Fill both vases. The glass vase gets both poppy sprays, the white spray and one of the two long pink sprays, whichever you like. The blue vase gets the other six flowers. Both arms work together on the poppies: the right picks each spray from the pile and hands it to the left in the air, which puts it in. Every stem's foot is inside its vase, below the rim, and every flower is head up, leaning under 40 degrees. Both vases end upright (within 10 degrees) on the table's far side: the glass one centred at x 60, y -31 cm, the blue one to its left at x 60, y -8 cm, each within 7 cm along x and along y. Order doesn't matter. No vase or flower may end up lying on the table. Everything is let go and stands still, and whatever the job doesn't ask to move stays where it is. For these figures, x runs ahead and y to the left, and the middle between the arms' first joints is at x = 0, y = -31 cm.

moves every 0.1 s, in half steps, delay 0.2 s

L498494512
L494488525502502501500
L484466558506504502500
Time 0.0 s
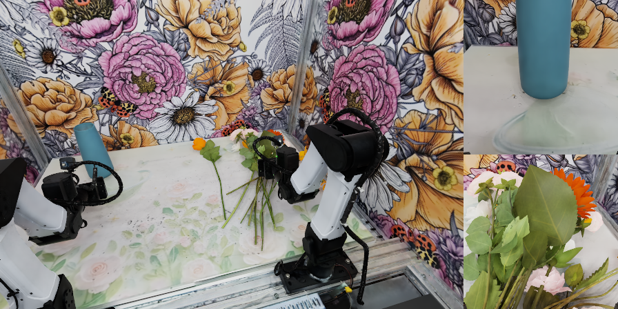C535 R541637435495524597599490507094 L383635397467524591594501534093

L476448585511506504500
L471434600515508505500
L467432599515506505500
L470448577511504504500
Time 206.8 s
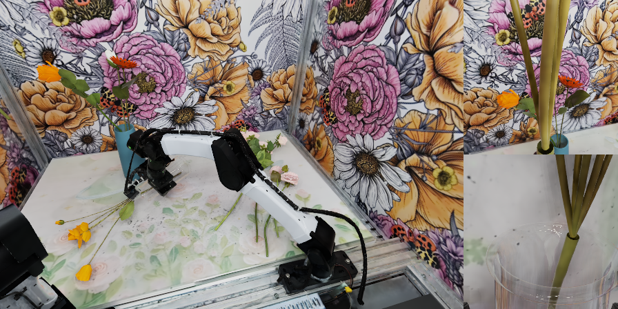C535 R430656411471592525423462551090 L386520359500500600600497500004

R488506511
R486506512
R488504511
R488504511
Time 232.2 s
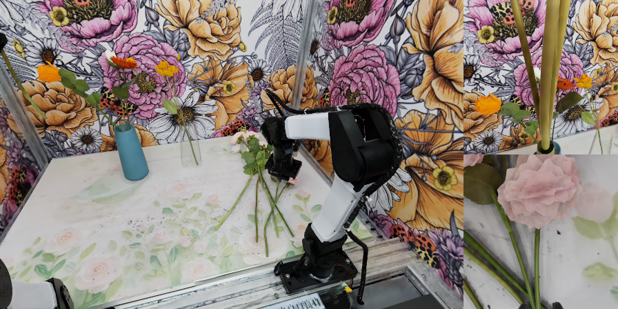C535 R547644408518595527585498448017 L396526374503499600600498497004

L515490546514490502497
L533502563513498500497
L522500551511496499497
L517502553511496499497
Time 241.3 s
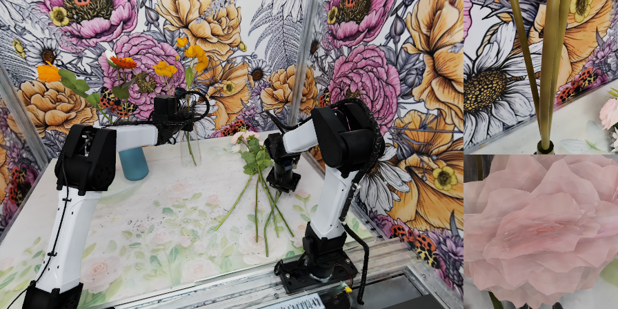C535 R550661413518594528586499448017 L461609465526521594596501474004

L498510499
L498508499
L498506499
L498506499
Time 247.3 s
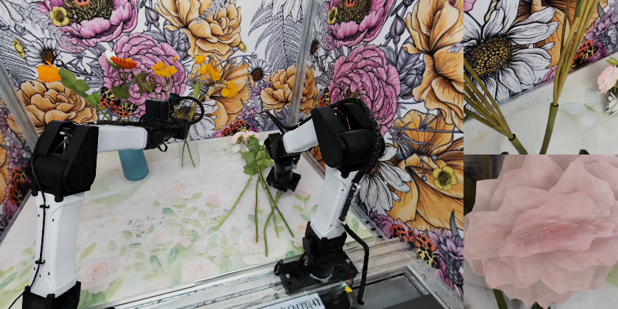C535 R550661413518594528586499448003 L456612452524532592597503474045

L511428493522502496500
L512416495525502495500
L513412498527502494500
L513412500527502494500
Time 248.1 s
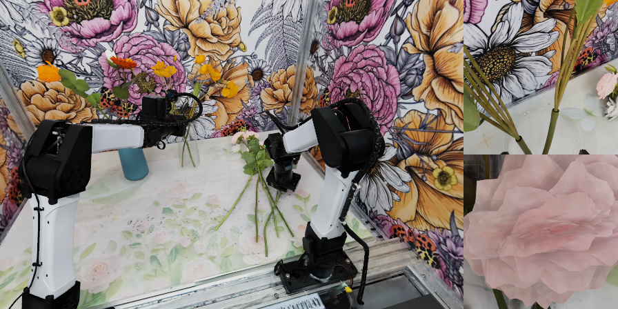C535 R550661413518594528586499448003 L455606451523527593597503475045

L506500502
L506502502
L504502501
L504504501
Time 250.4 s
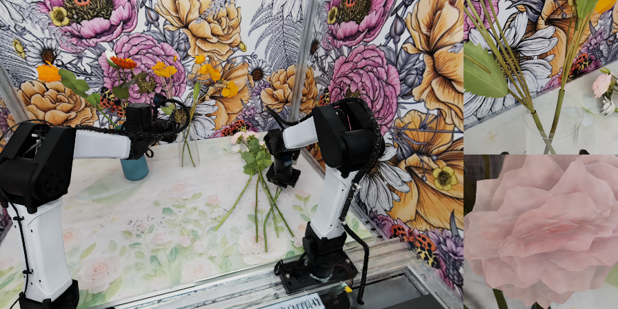C535 R550658414519594528585498448003 L448606441528519594596502471045

R505428512515502492497 L454472440518508495500
R501422509518502491497 L453474435516508495500
R498412508521500492497 L444480422516508495500
R498420508519500493497 L455474436516508496500
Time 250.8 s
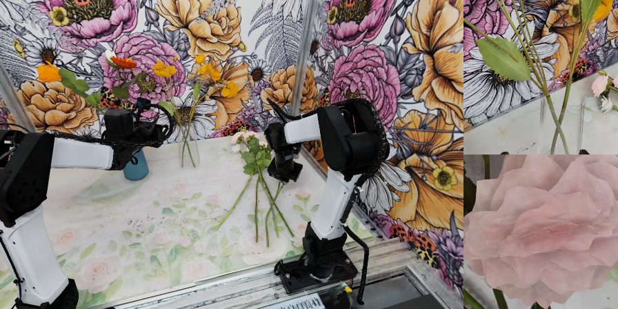C535 R551651415522593530585497447003 L440604432530514594595501469045

R491420510523500494497 L455472434516508495500
R482422511524498497497 L457476430516510496500
R473416513528496498497 L449486420514510496500
R478424516527498500497 L458484433514510496500
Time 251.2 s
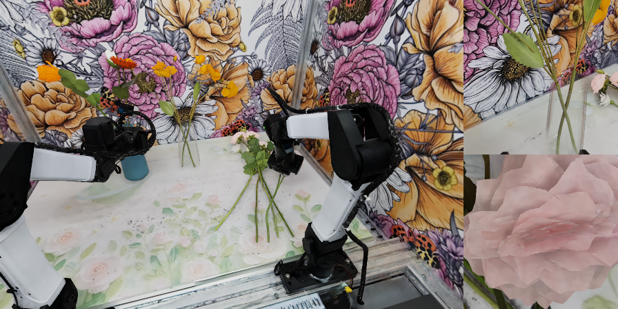C535 R550641415524590537586499448003 L432603423532509594595500468045

R469422520529496503497 L462484434514510496500
R461424519530494505497 L461486429514512496500
R447418521534490506497 L452490418513512493500
R456426522531494508497 L462488432513510493500
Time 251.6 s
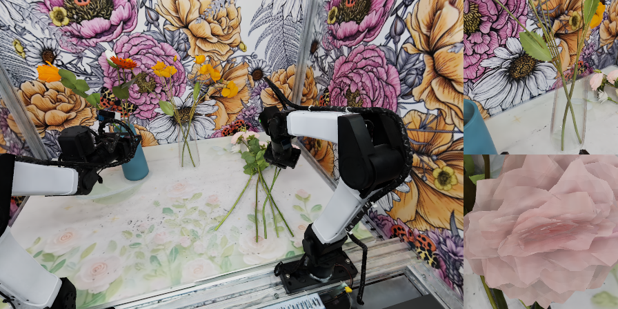C535 R546633416521586546587504452003 L423603413534505594594500466045

R452422525534492511497 L467488431513510493500
R445420529536492511497 L466490427512512495500
R432414529540488514497 L454494419510510495500
R441418530536490513497 L465492431510510495500
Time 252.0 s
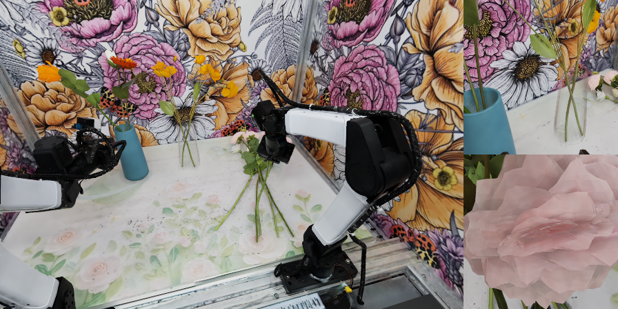C535 R538626417516582555590511458003 L415602404536500593593500464045

R441414530538490514497 L472494435508510494500
R437408529540490514497 L469500432508510496500
R427400528543486517497 L456504426506506495500
R444412527537492516497 L473502444506506495500
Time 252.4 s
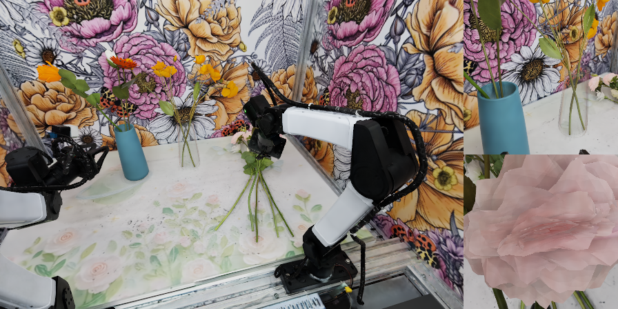C535 R529620419508576565593519467003 L406601395537495593593500463045

R444408527538492518497 L488504459504506495500
R440406525541490517497 L490508470501504496500
R425396525544484520497 L480514471497498495500
R441406522536488518497 L482516478495496494500
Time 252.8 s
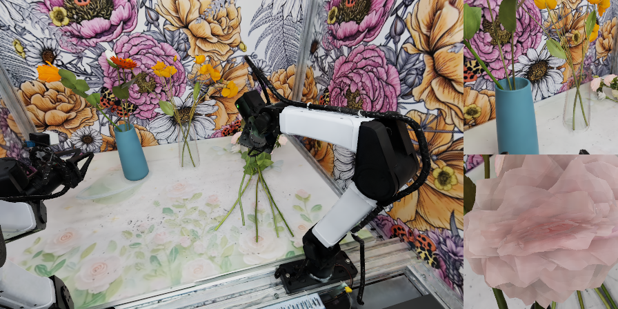C535 R520613421500568573593526476003 L399601389536491593593500463045

R441398522538488518497 L495516484496498492500
R437394522540488519497 L504514487497500495500
R423388520544484520497 L504512487
R440404519536488518497 L504512489
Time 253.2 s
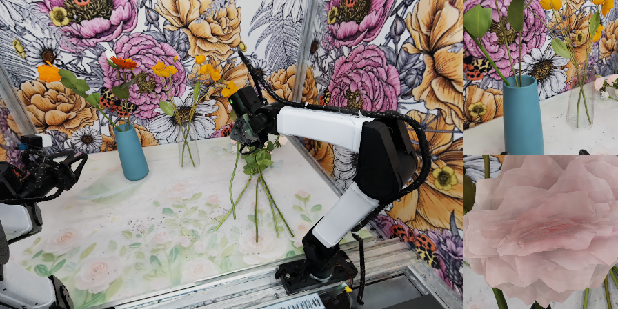C535 R511606423490559580593533487003 L396601387535491593594500465045

R440402519536488518497 L504512489
R433402519538486518497 L501508490
R419396517542482519497 L500500494
R413392517544480522497 L499496496
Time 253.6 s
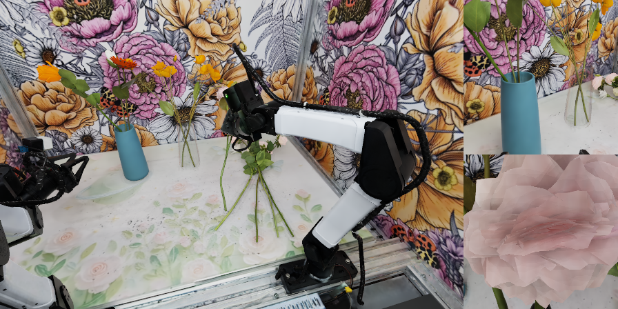C535 R502598424481548586592539499003 L397603386535492593594498465045

R413386517544480522497
R414382515545480524497
R412378513545478524497
R412380508544476526497
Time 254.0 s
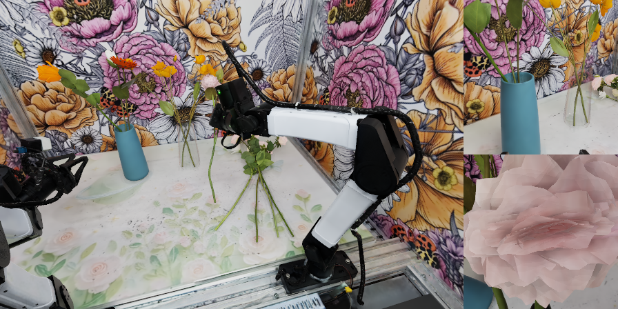C535 R491590426470535589589543513003 L397602385535491593594498465045

R412380506544474526497
R410380501544474526497
R408378499544472526497
R411380496544472526497
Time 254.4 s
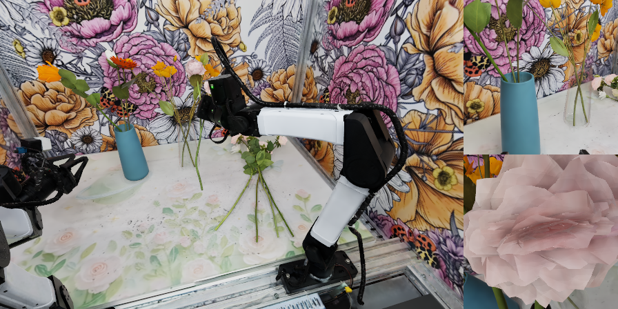C535 R480580428460519590585545528003 L397602385535491593594498465045

R412380494544472526497
R413380492545472524497
R415382491543472524497
R416382489543472524497
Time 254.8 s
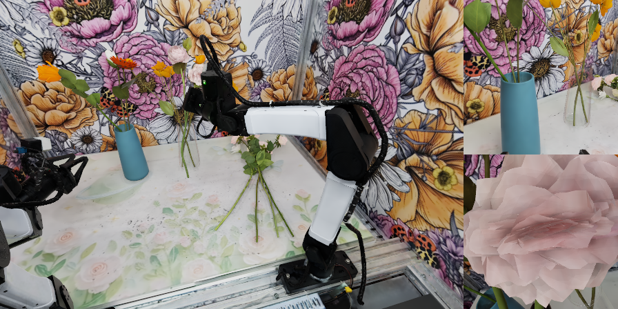C535 R467571430450503587578545543003 L397602385535491593594498465045

R416384487543472524497
R419388484541472523497
R418392481542470521497
R416394480542470521497
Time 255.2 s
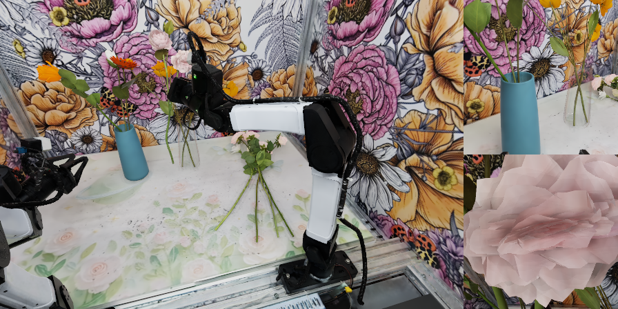C535 R455562432442488580570542557003 L397602385535491593594498465045

R420398480540472521497
R420402480540472521497
R423408478538472518497
R427412478536472518497
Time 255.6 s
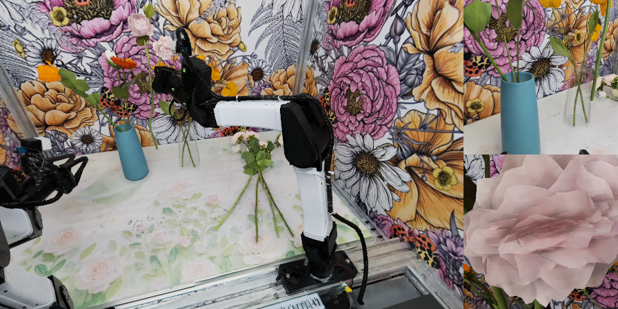C535 R442552434435474571561537570003 L397602385535491593594498465045

R449430476529478513497
R458438474526482512497
R463442476524484511497
R463442478521484513497
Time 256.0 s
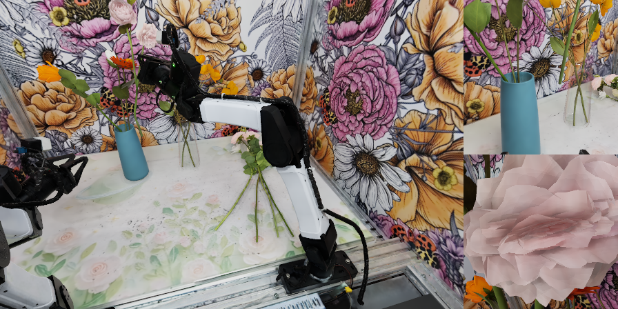C535 R432545435430463561552531579003 L397602385535491593594498465045

R467452479520486510497
R470462480517488507497
R475470480513490506497
R479474481513490506497
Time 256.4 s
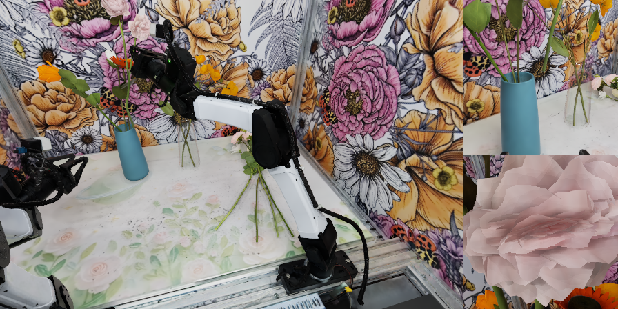C535 R428539435429455555547528584003 L397602385535491593594498465045

R480474483513492506497
R480472483512492508497
R479472485512494508497
R484476483509494505497
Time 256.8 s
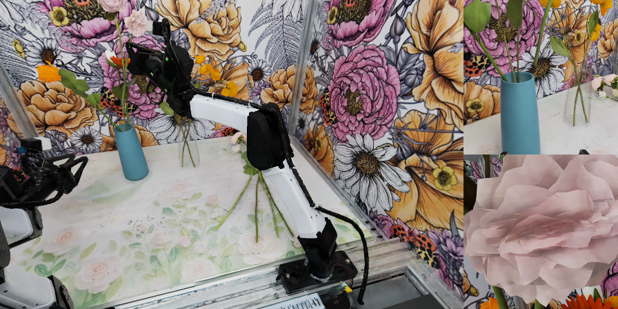C535 R426536435429452552545526585003 L397602385535491593594498465045

R487482481507494504497
R489486480506494502497
R489486480508494502497
R492486479508494502497
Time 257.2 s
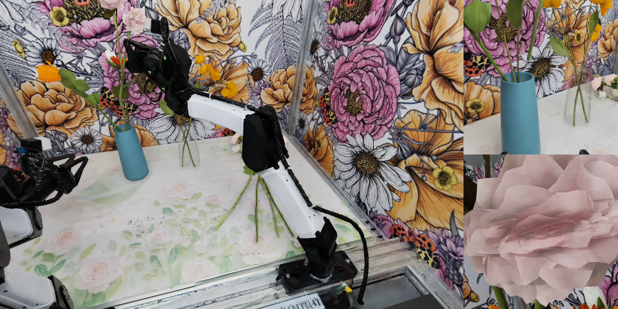C535 R424535436430450551544526586003 L397602385535491593594498465045

R491486481508494502497
R493488483506494502497
R496490486505496504497
R498494493
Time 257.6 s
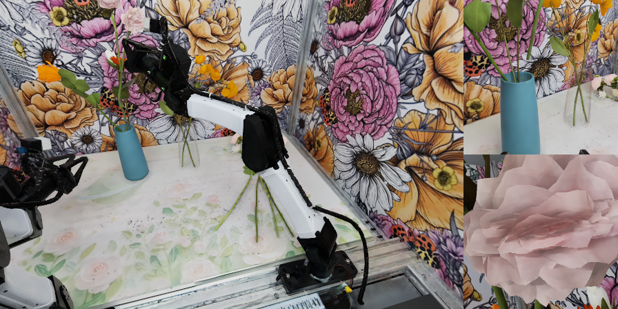C535 R424534434429450549543524587003 L397603385535492593594498465045

R501496498
hold
hold
R504498501
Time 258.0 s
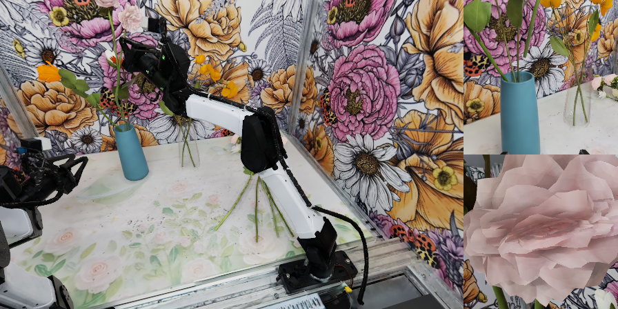C535 R423533433429448547541523588003 L397603385535492593594498465045

R504498501
hold
hold
hold
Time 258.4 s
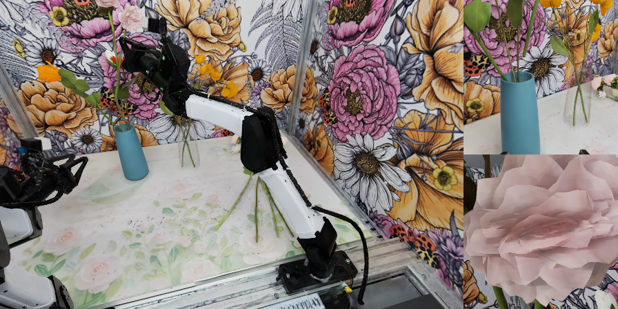C535 R423533433429447547541523588003 L397603385535492593594498465045

hold
R504502501499500502497
R509500499501500503497
R510512501503500505497
R510522501
R508528500
R508528500
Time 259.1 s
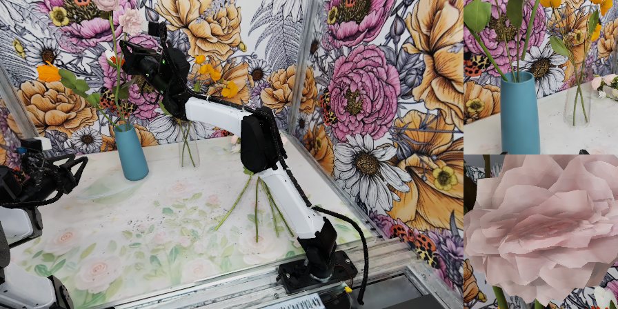C535 R422536433429447547541523588003 L397603385535492593594498465045

R503530503503500505497
R495536509501500503497
R483552522499500496497
R469576534497500489497
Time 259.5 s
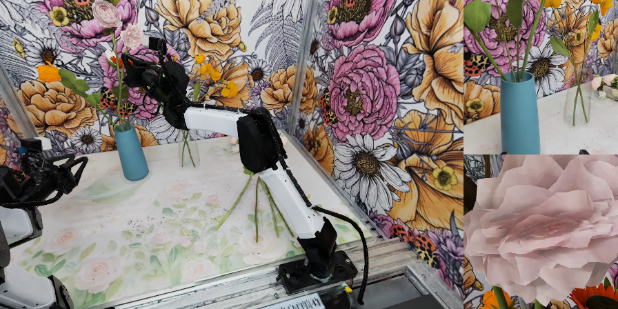C535 R421544434429448547541523588003 L397603385535492593594498465045

R469572532495500488497
R468572536494502486497
R472560537496502484497
R480536530499502489497
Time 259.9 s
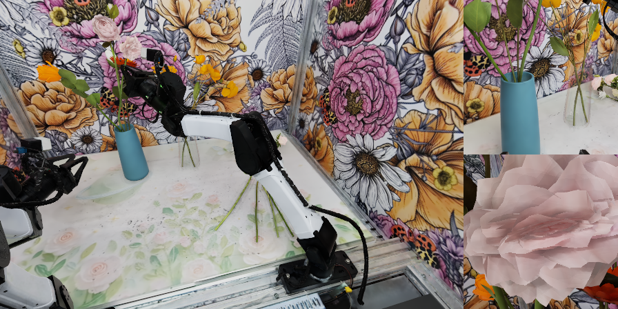C535 R417554437427451547542523588003 L397603385535492593594498465045

R475550532498502485497
R470570537496504480497
R473566534496504480497
R469578532494504477497
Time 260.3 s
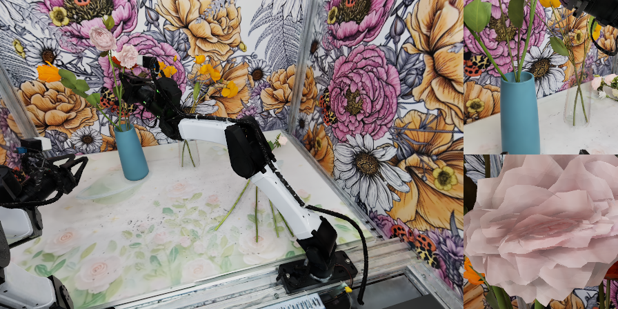C535 R413560439425455547542521588003 L397603385535492593594498465045

R464582529495504475497
R475558521497504482497
R472566516496504480497
R471570512494502477497
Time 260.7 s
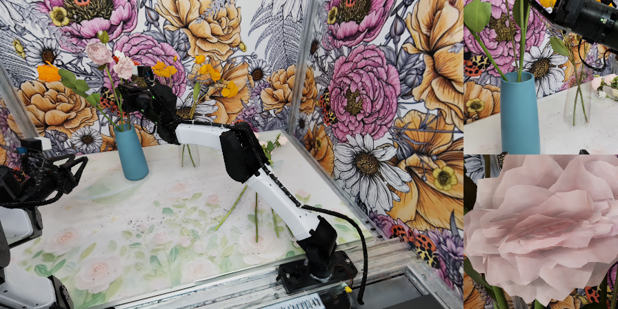C535 R408571443421463549546519587003 L397603385535492593594498465045

R476554509497502482497
R480556511497502482497
R481554507496502484497
R480548502496502484497
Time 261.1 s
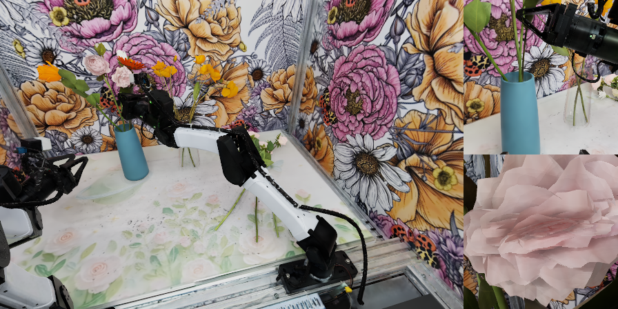C535 R405579445419470551548517586003 L397603385535492593594498465045

R483540501498500487497
R484536499497500489497
R485534500497500491497
R487532500497500491497
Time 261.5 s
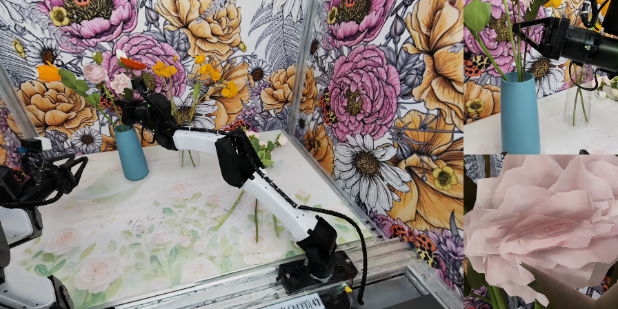C535 R403585445418475551549515586003 L397603385535492593594498465045

R487532500499500491497
R487530500499502491497
R486526498498500493497
R486524498498500493497
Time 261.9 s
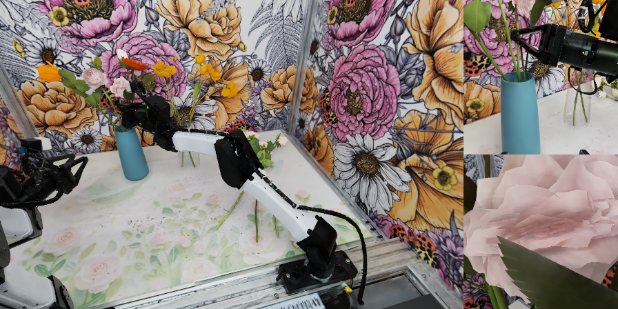C535 R402588446417479551550514586003 L397603385535492593594498465045

R489518496
R492514498
R494510498
R494508498
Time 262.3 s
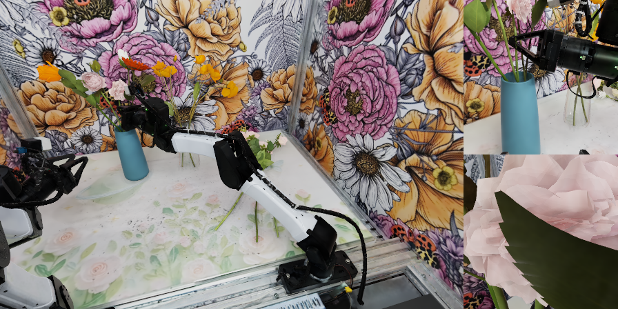C535 R401590446416481551550513586003 L397603385535492593594498465045

R494508498
R494508498
R496508499
R496508499
R497504501
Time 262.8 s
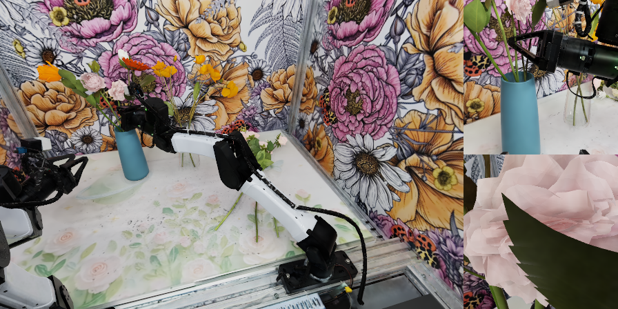C535 R400591445416481551550513586003 L397603385535492593594498465045

hold
hold
R503496503
R504496501
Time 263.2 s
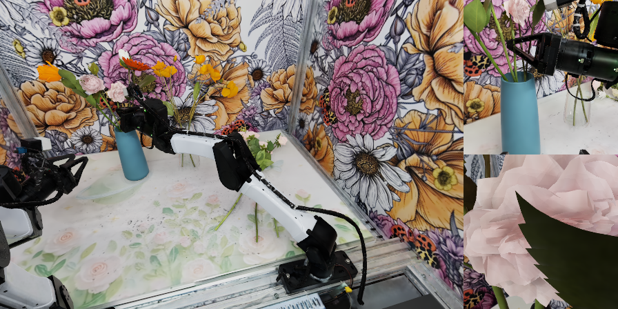C535 R400592445416482551550513586003 L397603385535492593594498465045

R502496501
R502496501
R502496501
R502496501
hold
R502498501501500503521
R502498501501500503521
R502496501501500503516
hold
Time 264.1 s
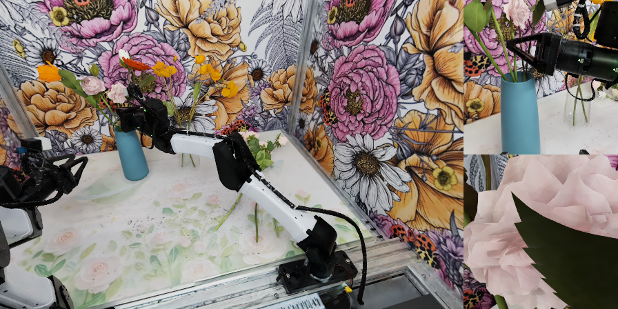C535 R400592445416482552550513586015 L397603385535492593594498465045

hold
R500504500
R500504500
R500506500
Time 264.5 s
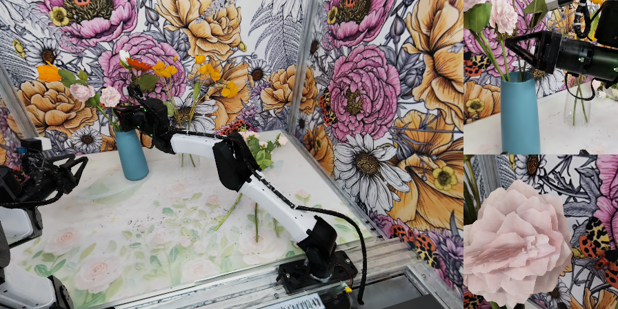C535 R400591445416481551550513586023 L397603385535492593594498465045

R507496498500500500500
R513484493503500503500
R528470484503500505500
R542434473507500511500
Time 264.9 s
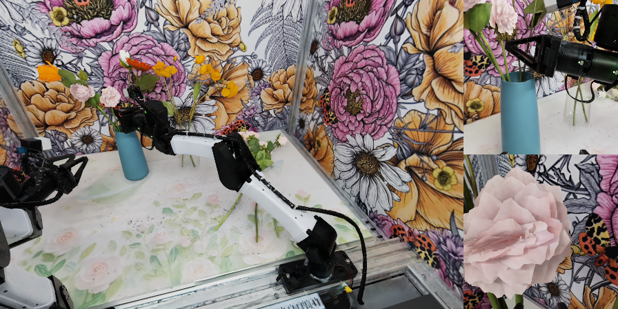C535 R400594445416482552550513586023 L397603385535492593594498465045

R562406461509500513500
R574400456508500515500
R585418455503502509494
R588434460498504506494
